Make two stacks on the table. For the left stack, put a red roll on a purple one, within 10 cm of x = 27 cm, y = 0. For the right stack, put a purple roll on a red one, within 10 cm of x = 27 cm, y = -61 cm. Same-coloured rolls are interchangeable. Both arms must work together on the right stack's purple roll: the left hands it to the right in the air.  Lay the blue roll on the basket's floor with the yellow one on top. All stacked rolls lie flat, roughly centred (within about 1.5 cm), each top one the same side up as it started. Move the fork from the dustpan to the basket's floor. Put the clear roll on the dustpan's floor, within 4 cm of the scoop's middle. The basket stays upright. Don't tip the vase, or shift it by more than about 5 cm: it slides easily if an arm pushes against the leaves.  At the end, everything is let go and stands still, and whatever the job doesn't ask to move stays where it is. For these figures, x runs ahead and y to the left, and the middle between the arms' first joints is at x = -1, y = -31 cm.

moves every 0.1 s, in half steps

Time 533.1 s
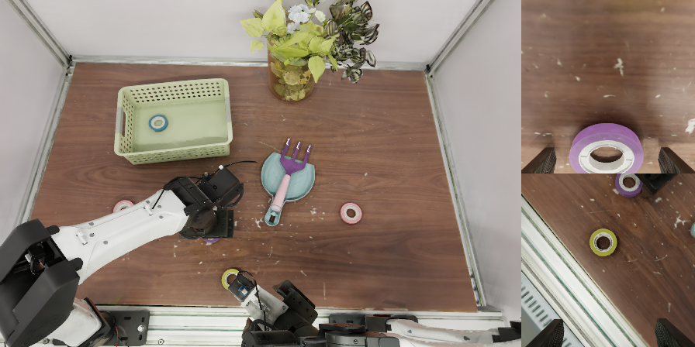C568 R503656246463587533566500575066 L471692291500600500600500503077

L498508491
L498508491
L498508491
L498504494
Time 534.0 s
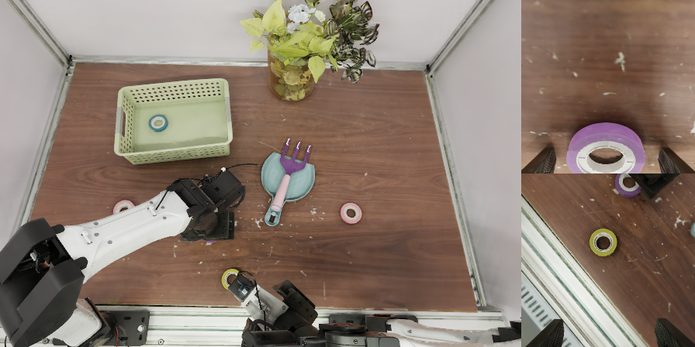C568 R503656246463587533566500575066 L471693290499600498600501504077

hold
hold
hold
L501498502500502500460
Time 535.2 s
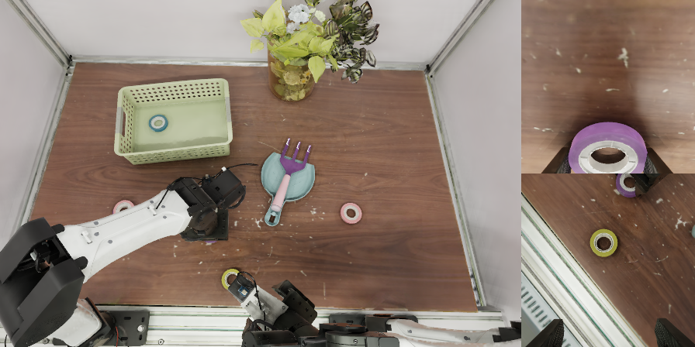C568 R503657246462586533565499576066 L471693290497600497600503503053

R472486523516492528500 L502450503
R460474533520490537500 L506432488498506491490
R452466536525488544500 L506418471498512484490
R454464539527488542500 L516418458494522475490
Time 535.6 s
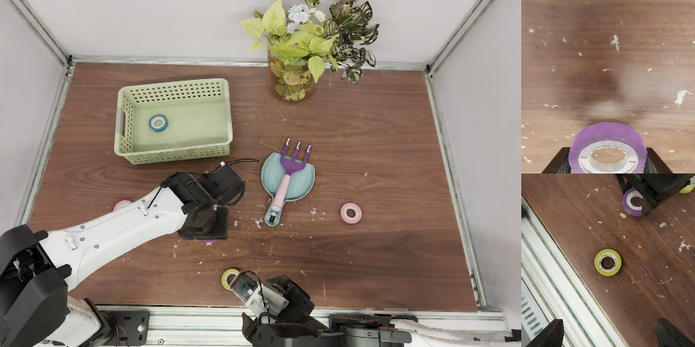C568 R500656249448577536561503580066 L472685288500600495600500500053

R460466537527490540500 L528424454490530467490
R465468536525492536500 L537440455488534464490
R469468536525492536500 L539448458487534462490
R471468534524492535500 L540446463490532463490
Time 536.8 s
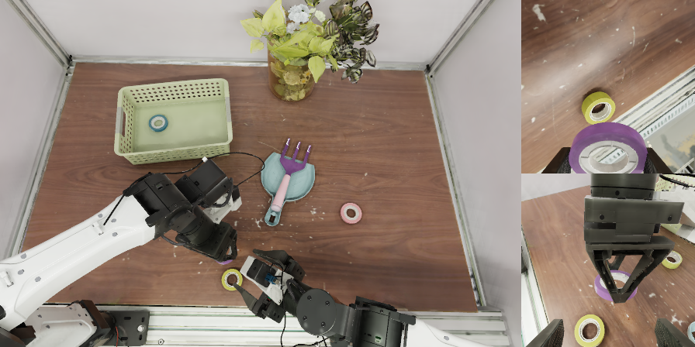C568 R495656262421541546551501586066 L484668274534590473584458465053

R487468510511494522500 L522456486501516474490
R493478508509496516500 L518462491503510480490
R499488508506498511500 L518464497504506482490
R500496507505500506500 L516466498505506484490
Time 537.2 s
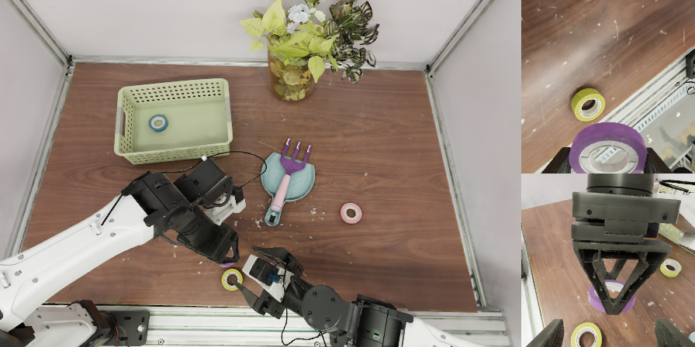C568 R494656264420537547550501586066 L485666273537588470580454462053

R502496506503500508500 L514468499505504484490
R502496506503500508500 L513468500505504484490
R503500508504502505500 L514466502505504484490
R502494509504502505500 L514468502505504484490
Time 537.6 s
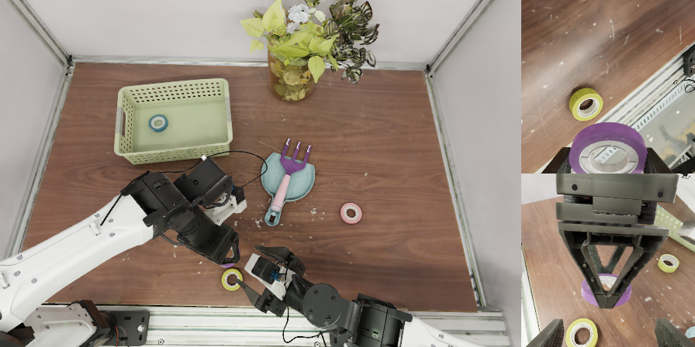C568 R495658264420538547551500586066 L486665273538588470579453460053

R499490506503500508500 L514468502506504485490
R498488507503500508500 L513472500506502485490
R497488502503500508500 L511472502505502486490
R496484501503498508500 L511472502505502486490
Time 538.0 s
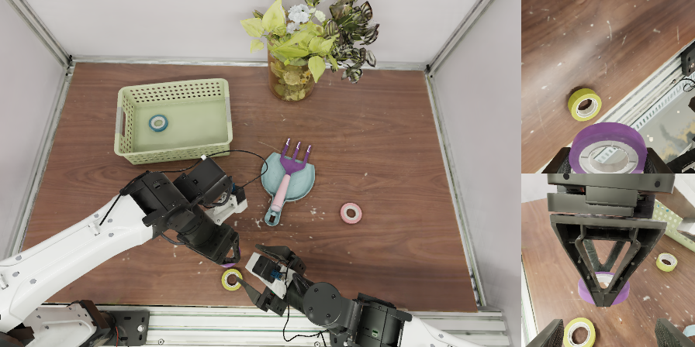C568 R496659265421538548551500586066 L486665273538587470578452460053

R496484501503498508500 L511474502505502486490
R496484501503498508500 L511476502504500489490
R496486501502500506500 L508484501504500492490
R497490502 L507492502
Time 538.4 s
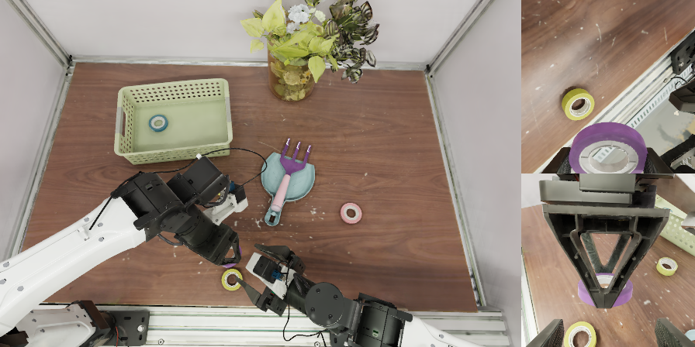C568 R495657265420536548551500586066 L487662272542586471575449458053

R498494501 L504500502
hold
hold
hold
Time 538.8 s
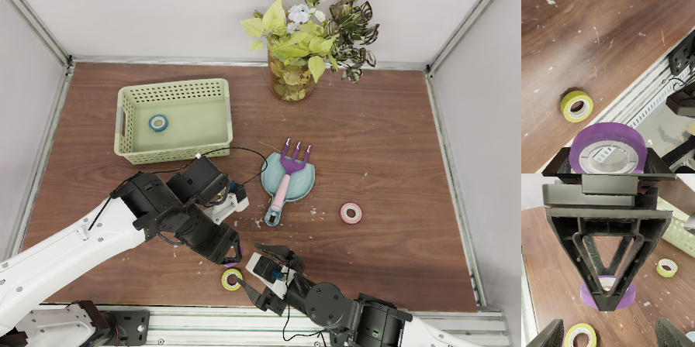C568 R495657265419535548551500586066 L487661273543586472575449458053

hold
hold
R484504509
R474510515
R464510519
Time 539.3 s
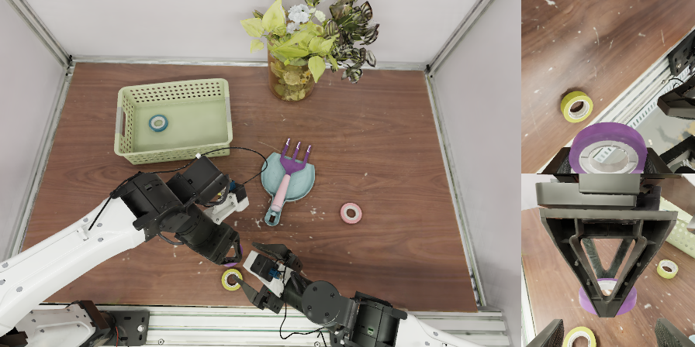C568 R494659266420536548551500586066 L487661273543586472575449458053

R466506518
R469490516503498508500
R471474514504498512500
R471476512504498509500
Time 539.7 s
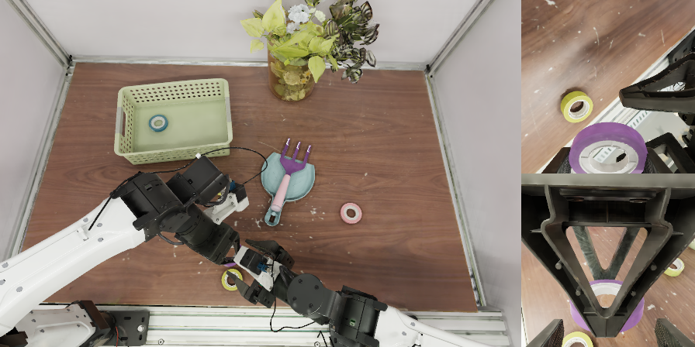C568 R490663268421538548552500586066 L487661273543586472575449458053

R473480510503498508500
R473482510503498508500
R473484510505498506500
R479482508504498505500
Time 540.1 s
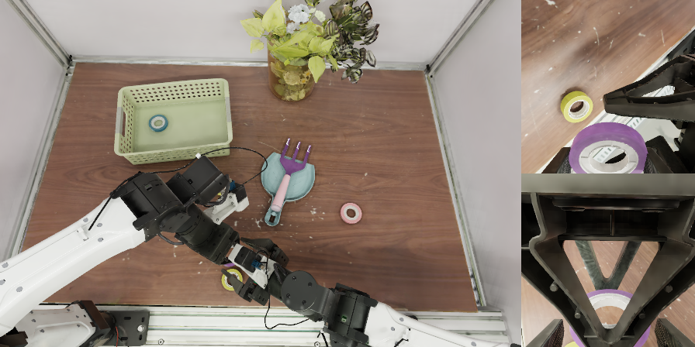C568 R488663269420537548551500586066 L487661273543586472575449458053

R485480506504500505500
R488478504502500506500
R491482504
R491484504
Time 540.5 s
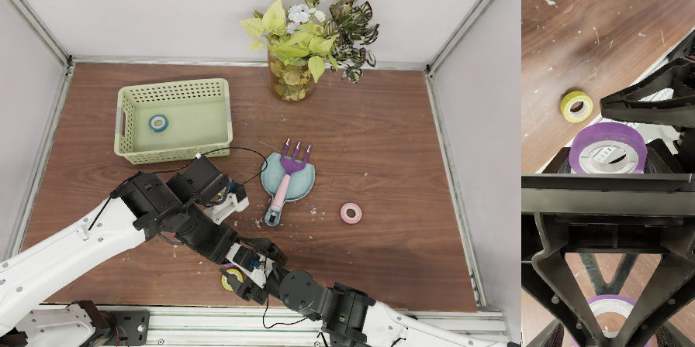C568 R487662270420536548551500586066 L487661273543586472575449458053

R491484504
R492486503
R497494502
hold
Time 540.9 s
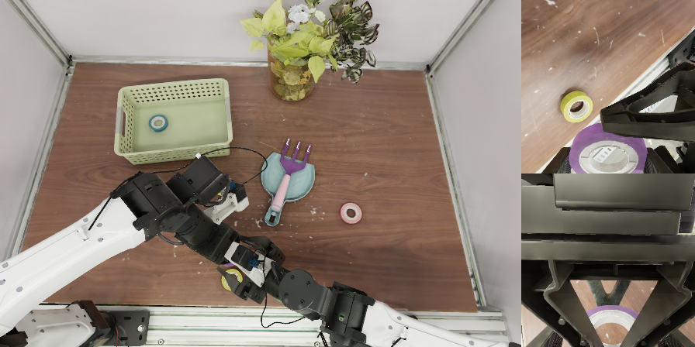C568 R486660270419535548551501586066 L487661273543586472575449458053

hold
hold
R499502498500498500460
R499502498500498500460
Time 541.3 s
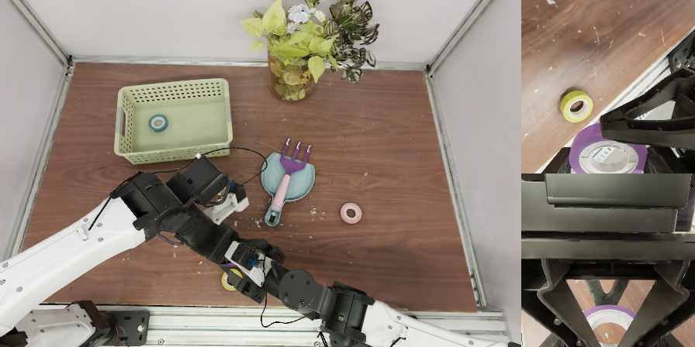C568 R486660270420535548551501586053 L487661273543586471575449458053

R499502498500498500460
R499500498500500500460
R499500498502500499460
hold
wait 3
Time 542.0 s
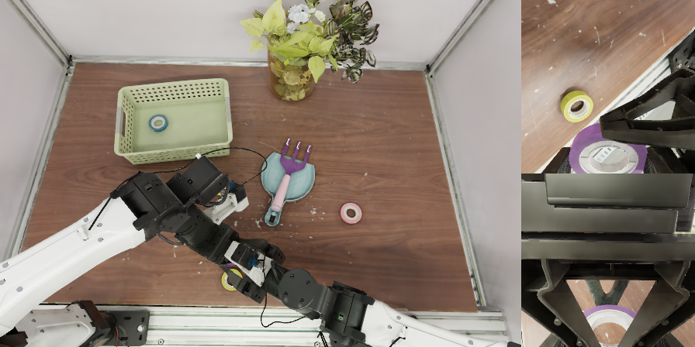C568 R486661270419535548551501586053 L487661273543586472575449458053

L500500500500500500514
L500500500500500500514
L500500500500500500513
hold
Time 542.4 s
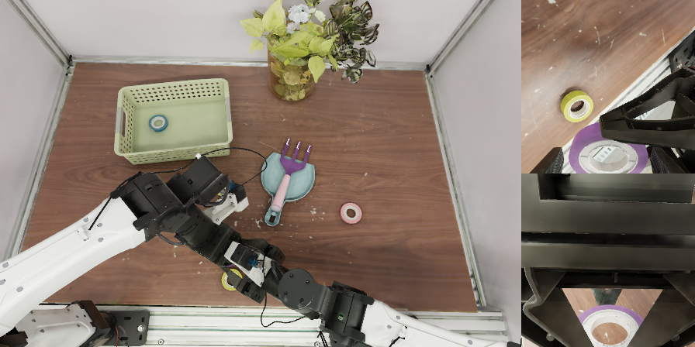C568 R486661270420535548551500586053 L487662273543586471575449458065

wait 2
L492488506
L483476510
R511496494 L461464524
R520492487 L442452536
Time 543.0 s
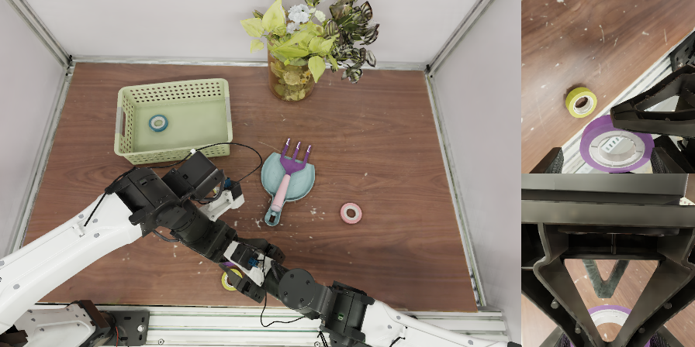C568 R486660270419534548552500586053 L484660275542586472576449460066

R525492484 L441452534
R548516487495494494490 L474474539508500501500
R567550493491488484490 L513492545514498502500
R560562493488488481490 L524500539516498501500
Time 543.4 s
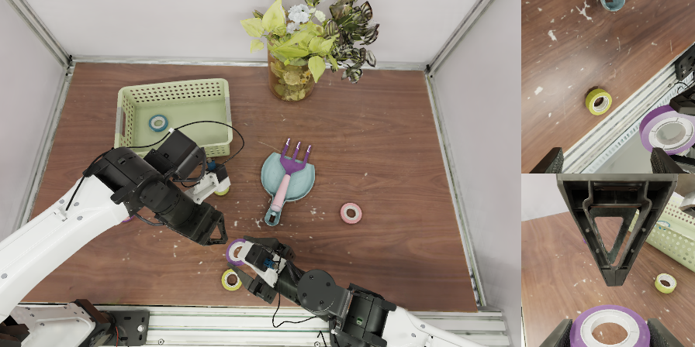C568 R492656271419531549552500586053 L479657282542587476578451460066

R564578485486480478490 L538512551517492502500
R562584473483470478490 L547514563521486504500
R561580472486472481490 L547510563521486502500
R565572477486472485490 L551510565521486502500
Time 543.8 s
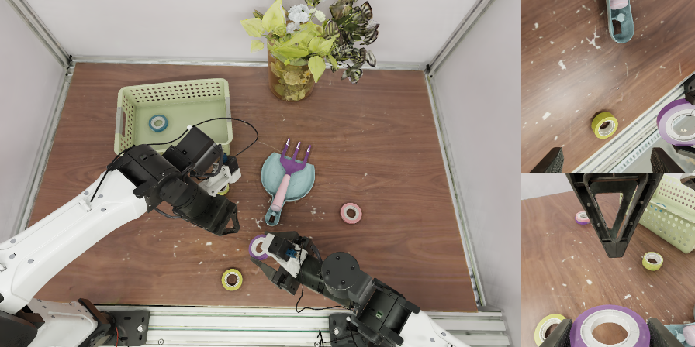C568 R502662273418537544547500588053 L485661289540590483581457460066

R567566480487474490490 L551512565520486503500
R557558483488478491490 L543506555517488502500
R557554480490480493490 L545510554517488502500
R556550478492478496490 L545510554518486504500
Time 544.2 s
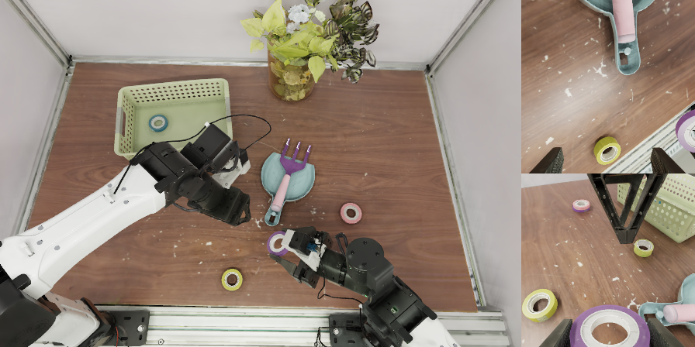C568 R513665276418538542545498589053 L490665295537592491584462462066

R558548484490484497490 L545506551517488502500
R558548484492486496490 L547508553517488502500
R554544482495484496490 L545510554517488502500
R552542486495488496490 L543508551516490501500
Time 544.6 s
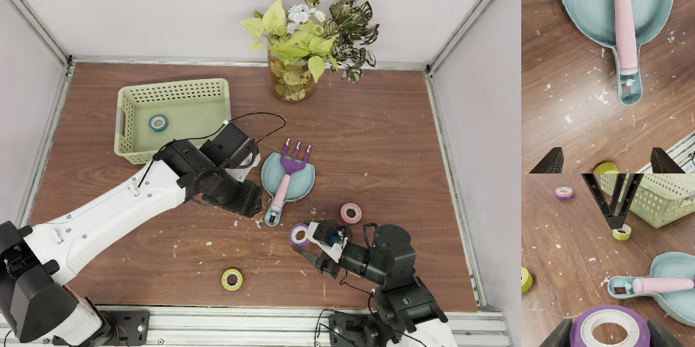C568 R525669281421540546549495587053 L496668301534594498587468463066

R554540492493490498490 L544510549514490502500
R554532495493492500490 L546510548514490502500
R555522504494494502490 L546508548514490502500
R556514508496496505490 L545512547515490504500
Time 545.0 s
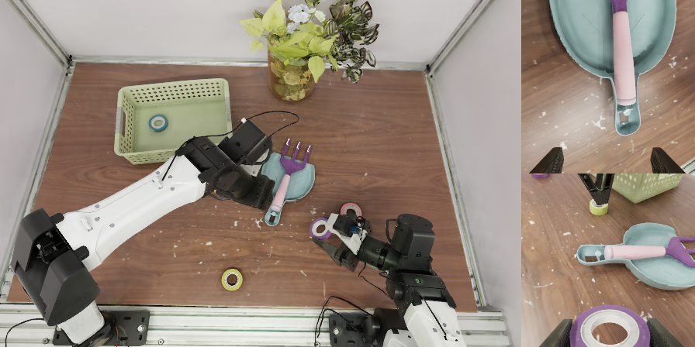C568 R538674286426545549553495585053 L502671307532595503589471465066

R555512507499496508490 L545512547515490504500
R558512507498500511490 L546512548514490502500
R530506493500496513490 L535506536513492500500
R530504493500496513490 L535506536513492500500
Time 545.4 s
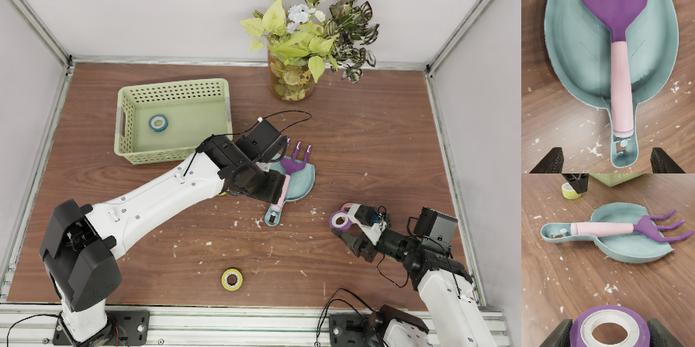C568 R549677291429547553557495582053 L507675312529595509591475467066

R536502498500498513490 L536508538513492500500
R551506505496504515490 L545510544514492502500
R530504497495500516490 L535508536511492502500
R517502490496498515490 L530506530510492500500
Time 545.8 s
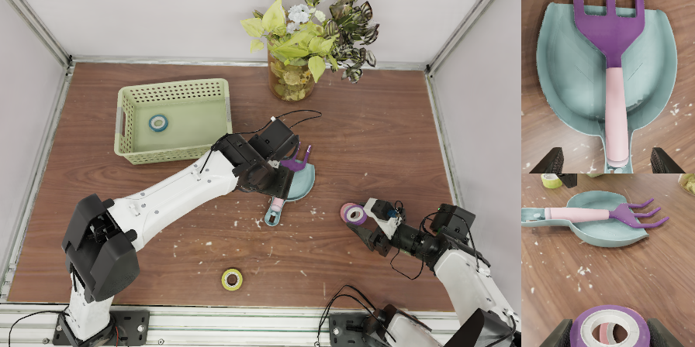C568 R559679295431547555560494580053 L512677316527595513592478468066

R509500488496498518490 L525504526510494500500
R512502489494500519490 L528502527510494500500
R509500488494500519490 L526502525509496498500
R503496488494500519490 L524502522507496500500
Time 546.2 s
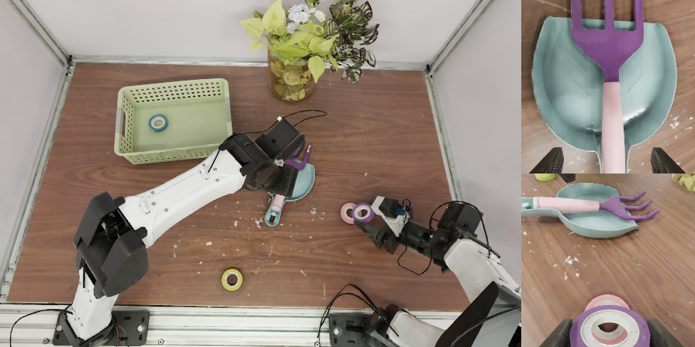C568 R564681297432548556560493580053 L514678318526595516593479469066

R498496487493500520490 L520500520507496500500
R494496485493502520490 L520498520507496500500
R491496484491502522490 L518500514507496500500
R494496485491502522490 L518502514504498499500
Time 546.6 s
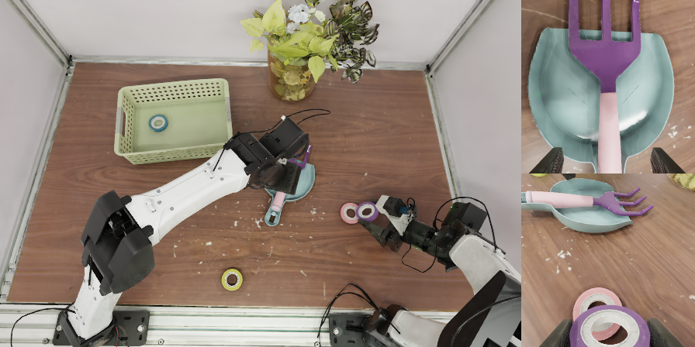C568 R567682298433548556560492579053 L516679320526595518593480470066

R495496486491502522490 L515502514504498499500
R488494484491502522490 L514500515
R483492480491502522490 L510498510
R477492480491502522490 L509496508
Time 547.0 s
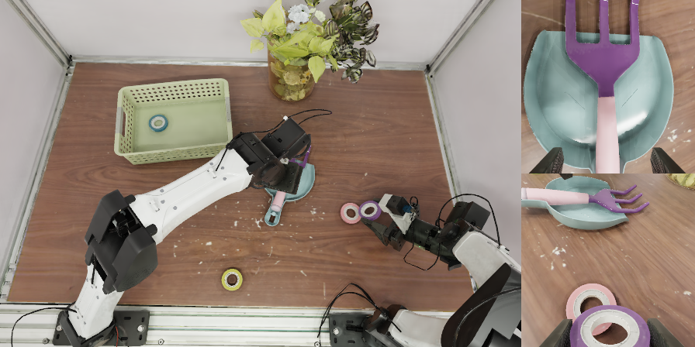C568 R569682299433548556561492579053 L517680320526595518593480469066

R477492480491502522490 L509496508
R478492481491502522490 L509496508
R478492481491502522490 L508498507
R480492480493502520490 L505500504
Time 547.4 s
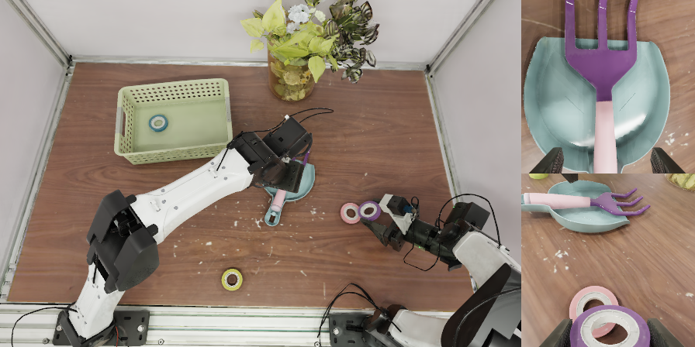C568 R568681298431546556561494579053 L517679321526594519593480470066

R482496483492500516490
R486500485494500512490
R490502490495500506490
R495504494
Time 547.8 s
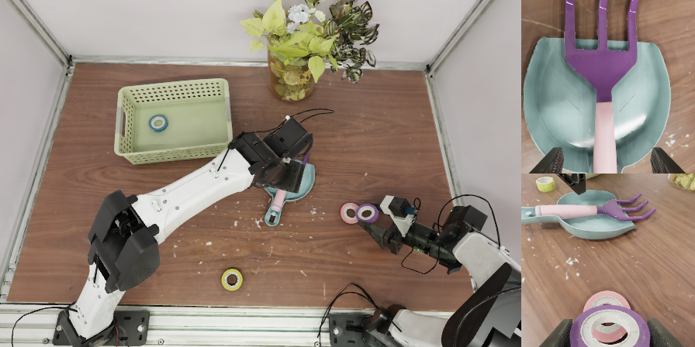C568 R566681296429543555562501579053 L518679321526595520593481470066

hold
hold
hold
R488510511502500499508 L502518503500500500476
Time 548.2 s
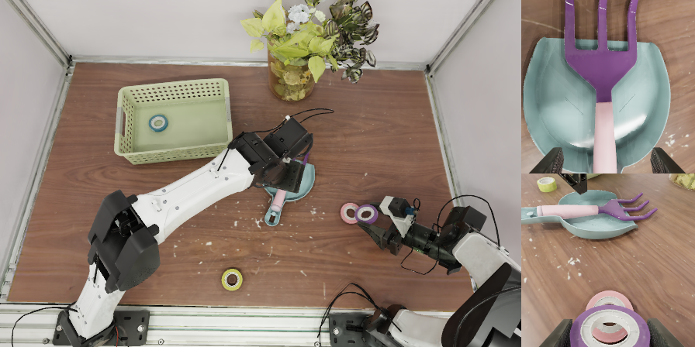C568 R566681296429543555562501579053 L518679321526594520593480470060

R477518520 L504532502500500500476
R472520526 L504544502500502500487
R478514534 L502548499
R489508538506504495500 L499546498
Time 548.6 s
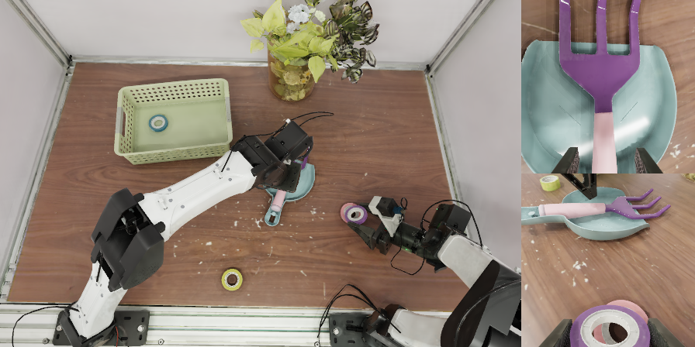C568 R560685297427543553561504579053 L519684322527594520593480470042

R496506535505504494500 L500536497
R503508528505504494500 L500530497
R507512520505504494500 L500528497
R510518513502502493500 L499530498
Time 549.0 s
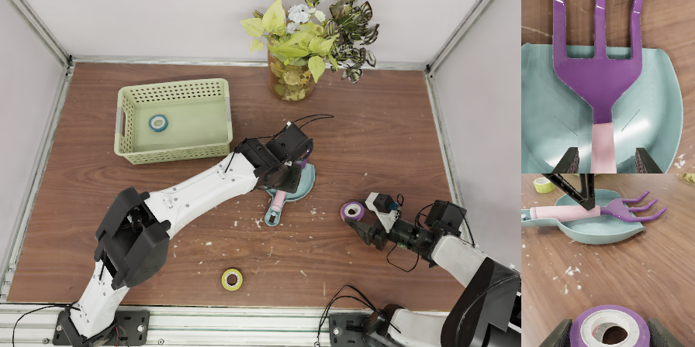C568 R559686299428542555562504579053 L520686323528594521593479470042

R509518508502500493500 L498534497
R510516510502500493500 L498532497
R508510511504500492500 L496524495
R508504511506500491500 L495518494
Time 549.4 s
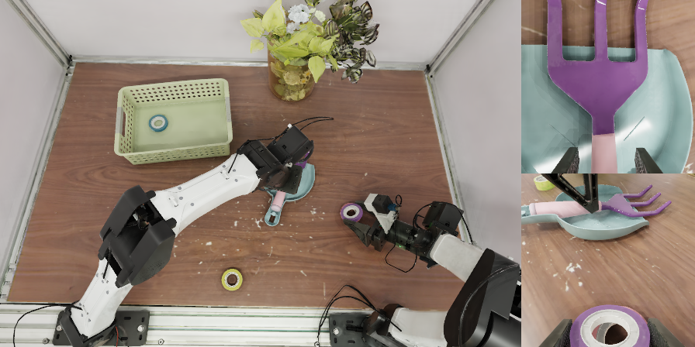C568 R559688299427542554561506579053 L520689323527594521593480470042

R508504511506500491500 L494512495
R508504511506500491500 L494512495
R507504510506500491500 L492512493
R506504508504500492500 L494512492
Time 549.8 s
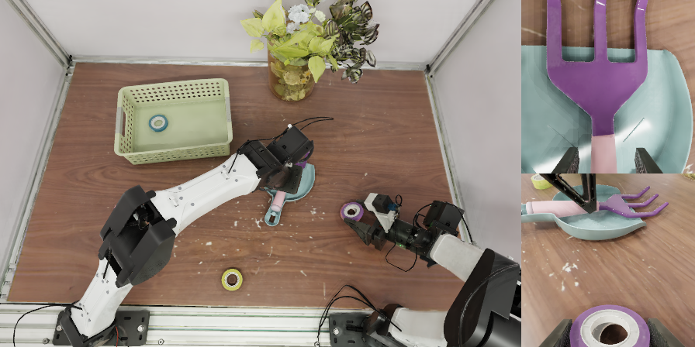C568 R560688300428542555562503579053 L520689323527594521593480470042

R506504505502502493500 L494512495
R505504504 L496508495
R503504500 L498504497
R502504499 L498502497
